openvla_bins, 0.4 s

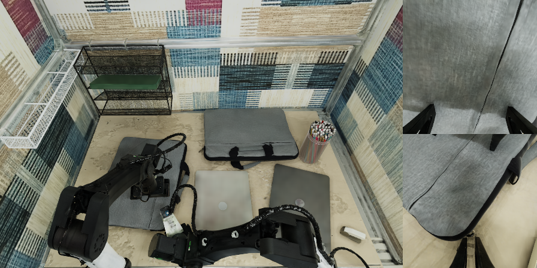R -99 332 833, -32 -1 95, 88 -37 29, 10. L -179 225 899, 1 55 83, 100 -8 3, 87. Camera 876, -3 -64 -77

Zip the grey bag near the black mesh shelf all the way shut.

109 128 129 115 134 140 0 127 128 128 129 127 127 244
